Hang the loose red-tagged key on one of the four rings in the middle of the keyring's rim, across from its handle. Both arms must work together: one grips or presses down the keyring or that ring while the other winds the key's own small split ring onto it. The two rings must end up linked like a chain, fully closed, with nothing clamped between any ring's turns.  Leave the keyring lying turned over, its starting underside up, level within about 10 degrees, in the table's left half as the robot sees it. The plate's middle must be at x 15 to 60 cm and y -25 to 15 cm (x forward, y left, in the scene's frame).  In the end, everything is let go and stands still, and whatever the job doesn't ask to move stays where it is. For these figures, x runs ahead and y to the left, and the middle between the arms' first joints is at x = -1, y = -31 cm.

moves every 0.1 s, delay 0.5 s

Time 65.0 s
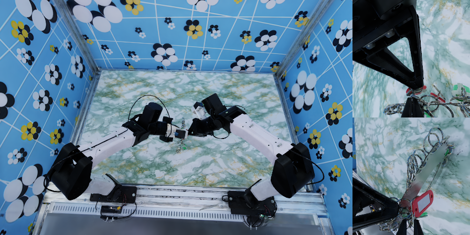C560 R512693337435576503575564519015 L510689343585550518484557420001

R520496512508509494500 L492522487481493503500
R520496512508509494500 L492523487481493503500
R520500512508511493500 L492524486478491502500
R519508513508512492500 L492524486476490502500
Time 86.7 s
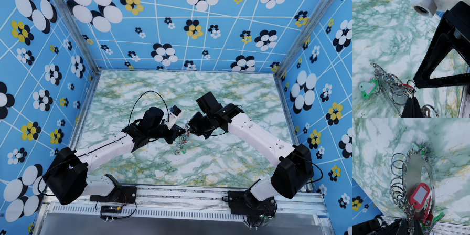C560 R514691342451586515567548443010 L509691341581553527550463422001

R496503491484488510500
R497503491484487511500
R497501490488490508500
R498499489492492506500
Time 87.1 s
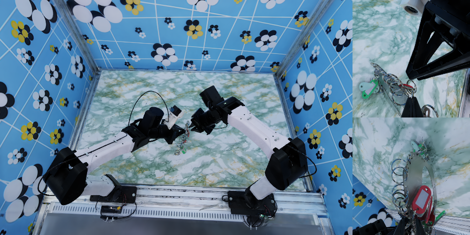C560 R515692345443582500565545439012 L509691341581553527550463422001

R498498488496495504500
R498498491497496503500
R499499493498497502500
R500500493498497501500
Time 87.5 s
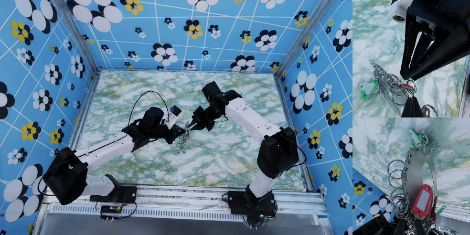C560 R514693346437577487566543438012 L509691341581553527550463422001

R500500495
R500500496
R500501498
hold
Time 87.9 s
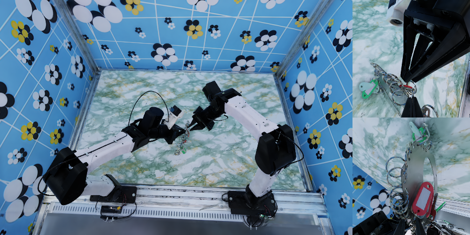C560 R514692344436575483566544439012 L509691341581553526550463422001

hold
hold
R499502500
R499503499
